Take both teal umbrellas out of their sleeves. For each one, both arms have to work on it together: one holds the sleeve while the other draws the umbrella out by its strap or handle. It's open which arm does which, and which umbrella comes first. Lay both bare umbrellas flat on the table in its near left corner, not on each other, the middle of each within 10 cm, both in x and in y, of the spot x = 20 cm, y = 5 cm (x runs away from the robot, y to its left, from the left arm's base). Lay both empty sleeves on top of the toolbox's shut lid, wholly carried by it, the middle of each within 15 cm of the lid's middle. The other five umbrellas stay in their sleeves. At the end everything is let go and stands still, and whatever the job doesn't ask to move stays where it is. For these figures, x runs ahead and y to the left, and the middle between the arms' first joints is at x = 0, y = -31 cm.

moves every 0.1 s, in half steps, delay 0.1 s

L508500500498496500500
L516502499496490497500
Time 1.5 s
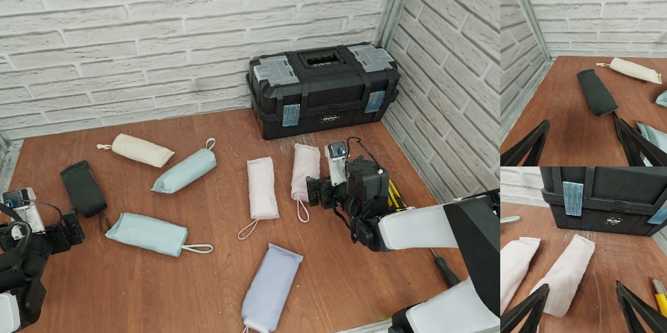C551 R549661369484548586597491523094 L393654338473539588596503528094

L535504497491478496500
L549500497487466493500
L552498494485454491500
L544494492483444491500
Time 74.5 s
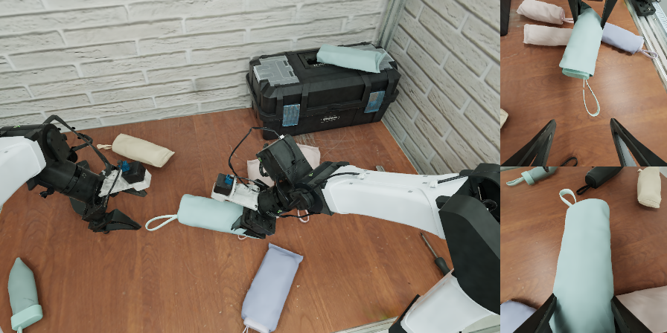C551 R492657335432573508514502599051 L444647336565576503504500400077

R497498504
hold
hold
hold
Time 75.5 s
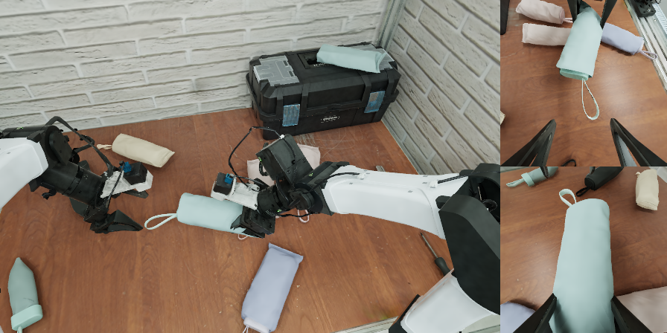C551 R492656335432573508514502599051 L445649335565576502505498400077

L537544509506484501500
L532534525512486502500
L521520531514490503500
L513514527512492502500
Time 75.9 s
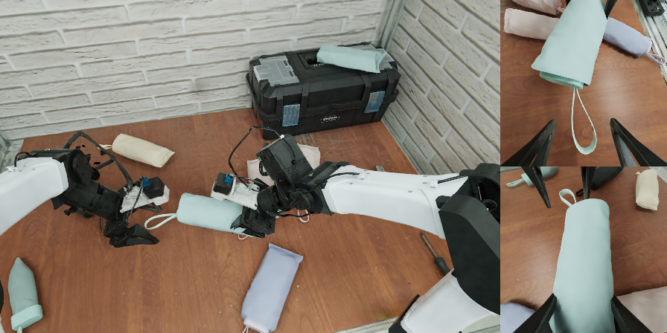C551 R492656335432573508514502599051 L452658333565576502510494401077

L504506521510494502500
L501502516508494502500
L500500512506496503460
L498500508506496503460
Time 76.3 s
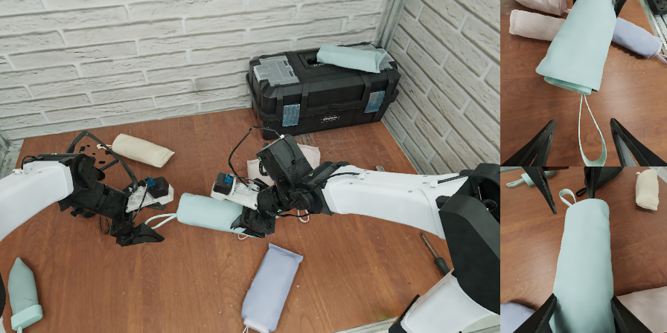C551 R492656335432573508514502599051 L453659335565576505512497401068

L498500508504498503460
L499500506504498503462
L499498506504498503471
L499498504504498503480
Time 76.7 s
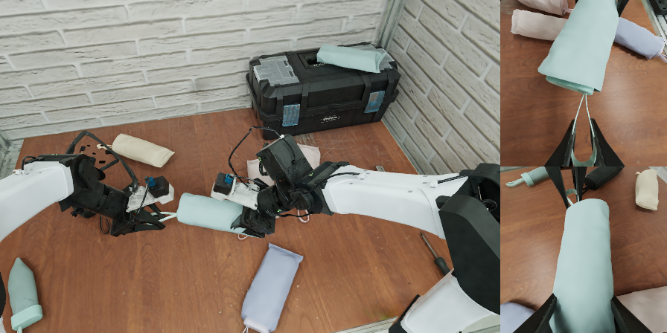C551 R492656336432573509514501599051 L453659335565576506513498401021

L499498504504500503480
L498498502504500503480
R502500498 L496496501503502505490
R504500499 L492494500502502509490
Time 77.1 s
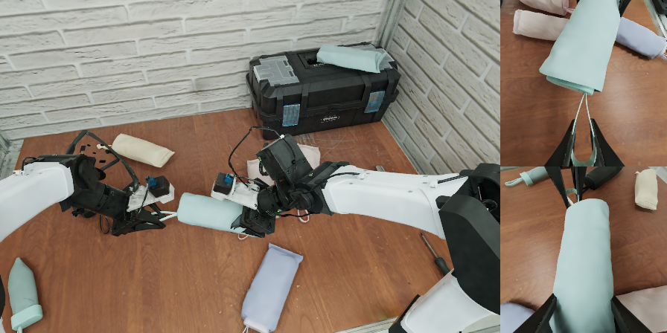C551 R492656336432573509514501599051 L453659336564576507513499401021

R511500496 L484490501503502517490
R517500495 L477486502504504523490
R526502493 L469482504503504527490
R532506492 L460482504503506527490
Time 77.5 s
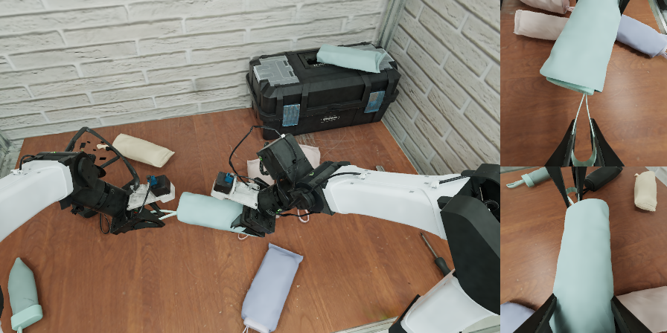C551 R492655336431572509514501599051 L453657336562578508512501401021

R541514488 L453488503501506527490
R546520485495500495490 L445496501499506524490
R552526482492502490490 L436498504499504524490
R557532481492502488490 L429502507497502524490
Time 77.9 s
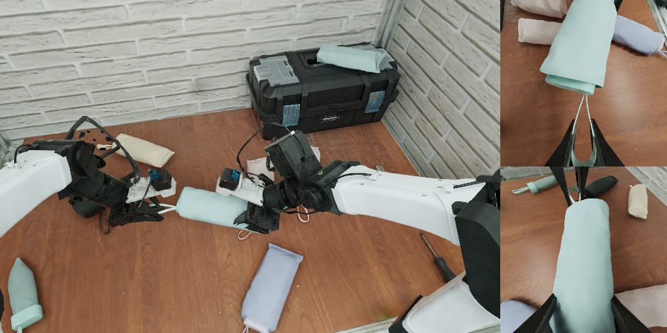C551 R494652336428568510513499599051 L453652337559580508508504400021

R559536481490504488490 L425504508495502524490
R563540478489504486490 L425506508495502524490
R563544478487504483490 L425508508493502523490
R564548476485504483490 L427508506491502523490
